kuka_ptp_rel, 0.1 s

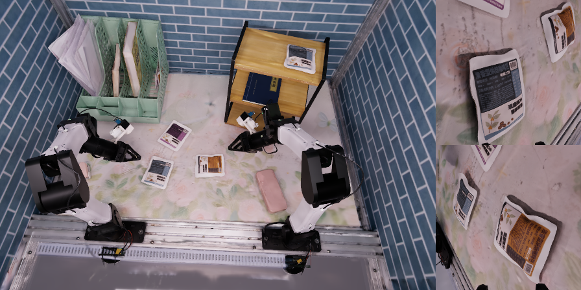R joints 14 99 62 -37 -50 2, 300 -95 103, -2 79 -61, 33 -58 -75, 31. L joints 18 88 55 -68 44 37, 240 260 106, 10 -70 -71, -29 -70 65, 29. Camera -164 -33 959, 48 0 -87, 4 -100 3

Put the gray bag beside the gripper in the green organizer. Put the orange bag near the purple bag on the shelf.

R: PTP_REL {A1 0.16, A2 3.15, A3 0.59, A4 0.19, A5 -0.07, A6 0.34}
R: GRIP(32.1)
L: PTP_REL {A1 0.04, A2 3.12, A3 -0.95, A4 1.28, A5 0.31, A6 -0.38}
L: GRIP(29.0)
